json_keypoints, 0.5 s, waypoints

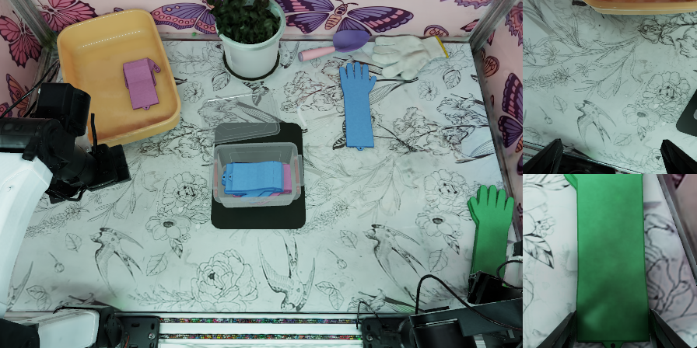R 100 -476 22, 44 -15 -88, -31 -95 1, 66. L 269 305 174, 15 5 -99, 34 -94 0, 91. Camera 5 5 864, 38 0 -93, 0 -100 1
{"right": {"points": [46.7, -457.9, 128.3, 113.2, -435.0, 22.0, 86.7, -516.6, 22.5]}, "left": {"points": [250.3, 299.0, 292.4, 287.6, 253.0, 174.1, 249.8, 357.8, 173.9]}}

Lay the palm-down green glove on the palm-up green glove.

{"right": {"points": [46.4, -455.9, 127.5, 111.5, -437.4, 21.7, 88.8, -507.6, 21.2]}, "left": {"points": [250.2, 299.2, 292.4, 287.6, 253.0, 174.2, 249.8, 357.8, 173.7]}}
